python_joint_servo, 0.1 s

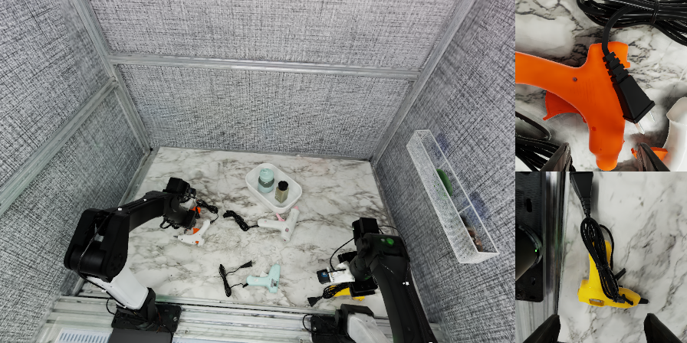R joints -2 55 47 -82 0 -103, 120 -309 128, 0 0 -100, 98 19 0, 65. L joints -7 96 54 -33 2 6, 326 259 36, 24 -6 -97, -23 -97 0, 54. Camera -111 -30 879, 65 2 -76, 6 -100 2
right.servo_j([-0.038, 0.958, 0.828, -1.433, -0.005, -1.805])
right.gripper.move(0.065)
left.servo_j([-0.118, 1.678, 0.941, -0.582, 0.030, 0.110])
left.gripper.move(0.054)

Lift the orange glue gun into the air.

right.gripper.move(0.066)
left.servo_j([-0.127, 1.737, 0.935, -0.522, 0.027, 0.092])
left.gripper.move(0.053)
